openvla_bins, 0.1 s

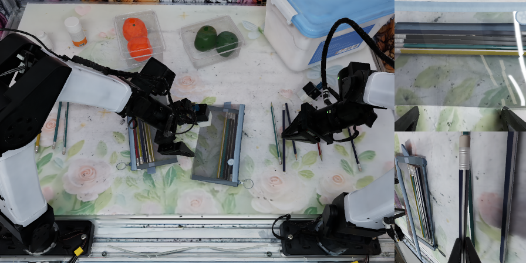R 221 7 756, -62 30 73, 77 39 50, 6. L -13 15 781, 67 45 59, -15 86 -48, 90. Camera 704, 2 -48 -88

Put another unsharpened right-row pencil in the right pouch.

116 133 128 128 120 133 0 128 128 128 128 128 128 245
